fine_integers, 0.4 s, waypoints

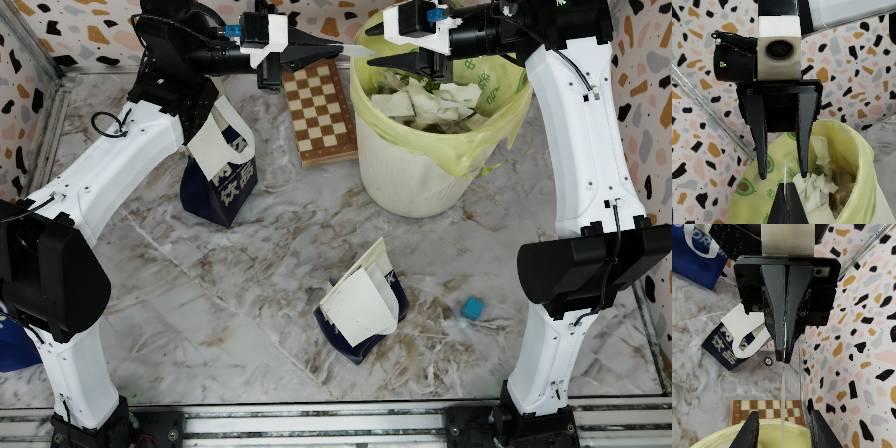R 433 -95 384, 18 92 -35, 84 4 54, 34. L 423 -40 394, -6 -100 7, -84 1 -54, 1. Camera -21 -40 843, 42 0 -91, -2 -100 -1
43268,-9534,38395,-12378,-19109,-14700,3359,42308,-4012,39398,7944,-15551,16253,62

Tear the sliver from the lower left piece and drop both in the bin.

43833,-8631,37717,-12628,-19159,-14696,2937,42306,-4011,39423,7929,-15556,16268,0
